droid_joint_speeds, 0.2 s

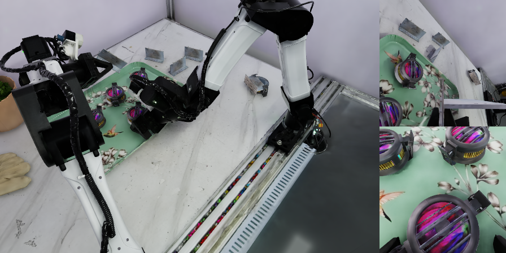R joints 46 111 51 14 29 26, 354 -31 25, 77 12 -63, 16 -99 1, 91. L joints -19 138 115 -24 65 -4, 480 -28 150, -3 -95 -31, -67 -20 71, 2. Camera -127 331 648, 43 -51 -75, -76 -65 1

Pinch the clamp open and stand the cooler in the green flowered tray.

[0.01, -0.13, 0.03, -0.26, 0.01, 0.00, 0.00, 0.00, 0.00, 0.00, 0.00, 0.00, 0.00, 1.00]
